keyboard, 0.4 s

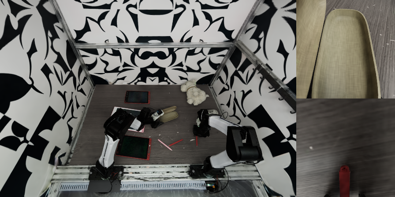R 369 873 356, 0 100 0, 98 0 -20, 31. L 111 873 478, 83 47 31, 36 -3 -93, 54. Camera 887, 1 78 62, 100 -1 0

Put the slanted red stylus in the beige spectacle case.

R> d1 s1 x5 L> w1 x40
